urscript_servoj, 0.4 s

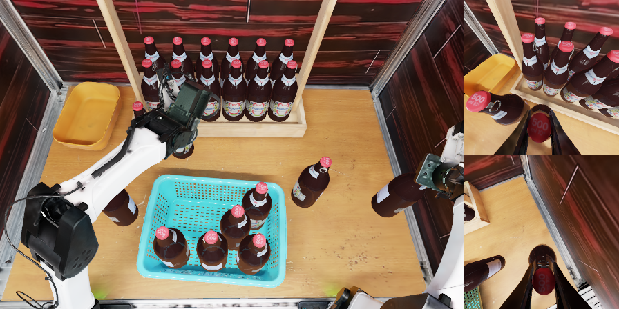R joints -36 76 77 -55 -7 -10, 287 -484 253, 52 -24 -82, -41 -91 1, 29. L joints -33 112 98 -33 -41 -37, 487 117 223, 78 28 -56, 35 -94 2, 29. Camera -7 -12 867, 48 -4 -88, -1 -100 3
servoj([-0.6312, 1.3251, 1.3360, -0.9682, -0.1157, -0.1705]) # right
rq_move(177) # right
servoj([-0.5826, 1.9634, 1.7094, -0.5684, -0.7132, -0.6543]) # left
rq_move(178) # left

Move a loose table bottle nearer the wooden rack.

servoj([-0.5877, 1.3372, 1.3641, -0.9847, -0.0736, -0.1121]) # right
rq_move(255) # right
servoj([-0.5848, 1.9652, 1.7007, -0.5718, -0.7129, -0.6560]) # left
rq_move(103) # left
